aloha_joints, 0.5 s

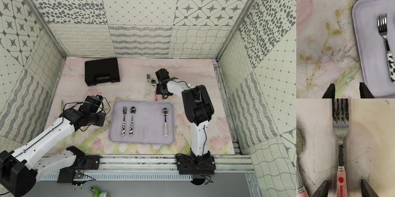R joints 22 120 79 -27 11 25, 445 -157 15, 40 -5 -92, -10 -100 1, 45. L joints -30 60 41 -47 -8 -15, 217 210 109, 40 -9 -91, -22 -98 0, 34. Camera -113 -36 929, 48 -2 -88, 0 -100 2
[-0.516, 1.041, 0.707, -0.825, -0.148, -0.260, 0.38, 0.384, 2.101, 1.386, -0.472, 0.201, 0.444, 0.52]

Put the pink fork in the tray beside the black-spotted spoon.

[-0.516, 1.041, 0.707, -0.825, -0.148, -0.260, 0.38, 0.388, 2.051, 1.372, -0.472, 0.197, 0.449, 0.00]
